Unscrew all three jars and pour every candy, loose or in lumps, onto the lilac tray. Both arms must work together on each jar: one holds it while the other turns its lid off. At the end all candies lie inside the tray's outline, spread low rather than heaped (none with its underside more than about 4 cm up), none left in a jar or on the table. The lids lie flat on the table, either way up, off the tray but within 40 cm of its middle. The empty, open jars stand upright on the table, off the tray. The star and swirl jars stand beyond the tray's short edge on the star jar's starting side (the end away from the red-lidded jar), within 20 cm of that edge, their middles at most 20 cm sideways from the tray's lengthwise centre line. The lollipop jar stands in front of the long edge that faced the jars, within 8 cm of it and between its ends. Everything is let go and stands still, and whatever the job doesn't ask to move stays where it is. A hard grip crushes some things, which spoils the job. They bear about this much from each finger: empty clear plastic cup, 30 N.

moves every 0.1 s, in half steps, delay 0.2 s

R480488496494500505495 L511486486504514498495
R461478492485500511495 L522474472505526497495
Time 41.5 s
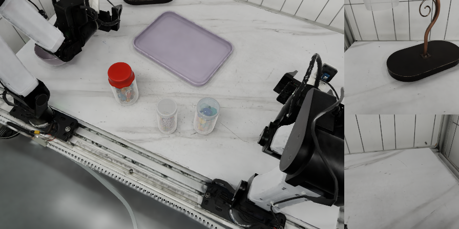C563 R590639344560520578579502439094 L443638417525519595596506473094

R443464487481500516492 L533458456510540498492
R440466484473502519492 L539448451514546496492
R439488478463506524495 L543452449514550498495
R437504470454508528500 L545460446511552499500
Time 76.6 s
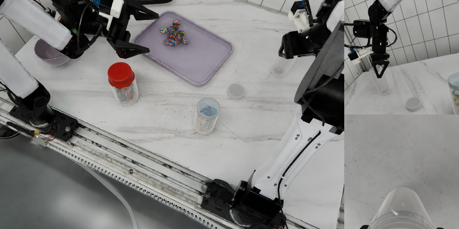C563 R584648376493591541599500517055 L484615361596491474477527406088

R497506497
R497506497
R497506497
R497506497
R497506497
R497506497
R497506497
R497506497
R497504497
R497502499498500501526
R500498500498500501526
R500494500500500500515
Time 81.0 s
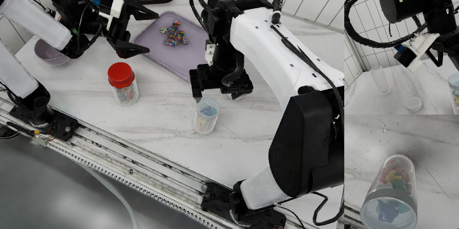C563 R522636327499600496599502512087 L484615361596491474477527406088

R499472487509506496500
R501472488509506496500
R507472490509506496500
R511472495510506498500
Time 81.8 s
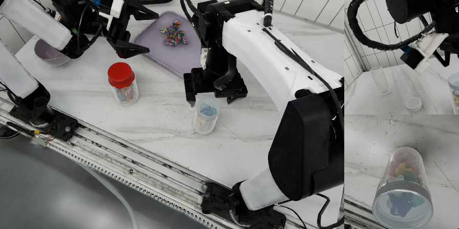C563 R519636324500600494599501510087 L484615361596491474477527406088

R512476501510502498500
R510484502507502497500
R506492504
R503496505
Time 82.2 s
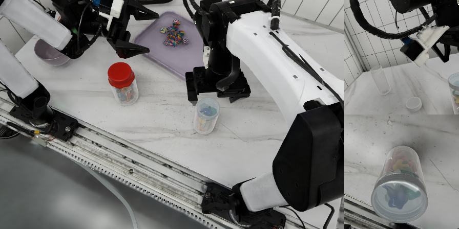C563 R520633324500600498600500510087 L484615361596491474477527406088

R500496504
R498496505
R498498505
R498498505
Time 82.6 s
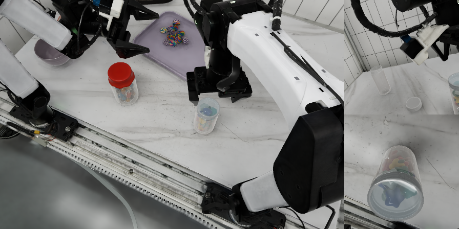C563 R521632324502600499600498509087 L484615361596491474477527406088

R497498503
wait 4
R496526500
R492552502
R491564500
R491562500
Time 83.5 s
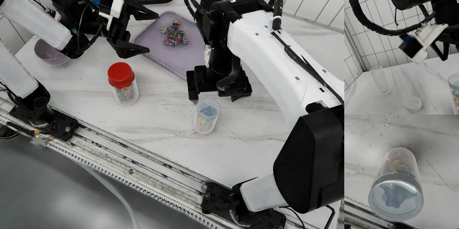C563 R521633324502600499600498508087 L484615361596491474477527406088

R494546505
R495540504
R495530503499498503492
R497524499498498501492
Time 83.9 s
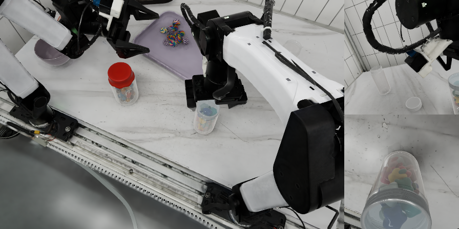C563 R520640324502600500600498508087 L484615361596491474477527406088

R497520497496498502484
R499518494496498500484
R498518492494498501484
R500518491493498499484
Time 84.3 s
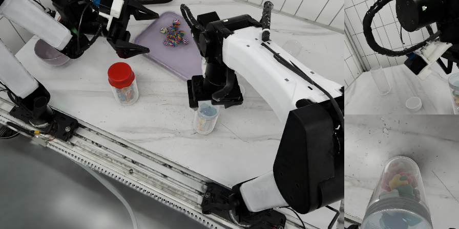C563 R520641325501600501600499508071 L484615361596491474477527406088

R500516491495498498484
R500516491495500498484
R500516491493500499492
R502514490493500499492
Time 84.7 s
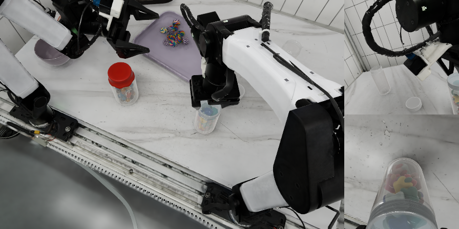C563 R520642325500600502600499508061 L484615361596491474477527406088

R498474501501500511492
R492434512508502523490
R482398537519502535490
R472368559529504544490
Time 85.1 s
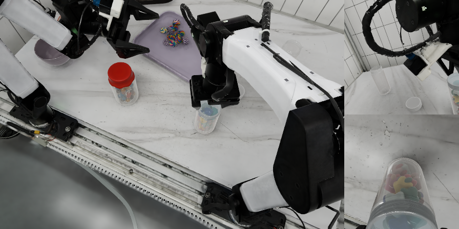C563 R520641325499600501600501508061 L484615361596491474477527406088

R464358574536504549490
R459360574535504552490
R459366572534504555490
R455370574532504556490
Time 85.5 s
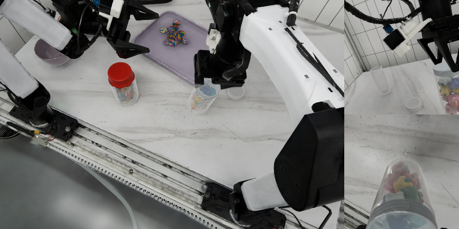C563 R517624336479597515598520504061 L484615361596491474477527406088

R453374579532502556490
R450372587532504556490
R460400565527502545490
R469424543523500531490
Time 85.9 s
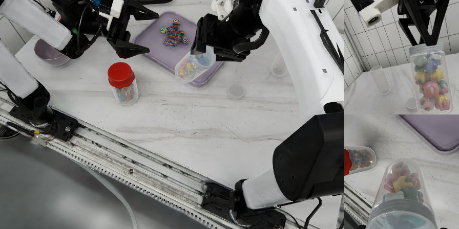C563 R513611345462589526592539504061 L484615362596491474477527406088

R480448523516498521490
R484454518516498515490
R489456518517498512490
R489456518517500512490
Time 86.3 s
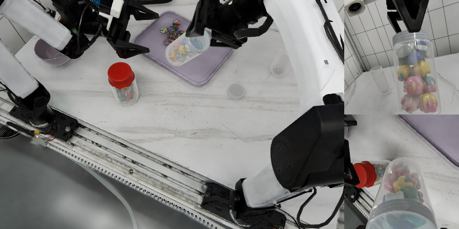C563 R511606349453583530588548504061 L484615362596491474477527406088

R491460518516500510490
R493468514512500508490
R496478506508500503490
R498488501
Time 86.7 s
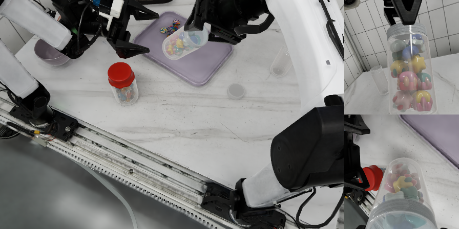C563 R509602351449580533585552506061 L484615362596491474477527406088

R501494497
R501498497
R501498497
R501498497
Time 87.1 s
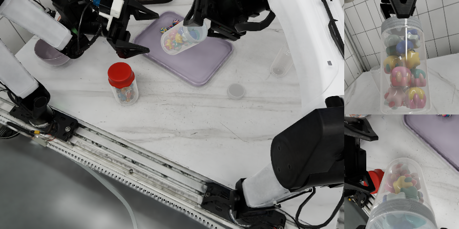C563 R509601352448578535585553507061 L484615362596491474477527406088

R501498497
R501498497
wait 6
L530500493
R504502498 L558500486
L572502484
L580506487
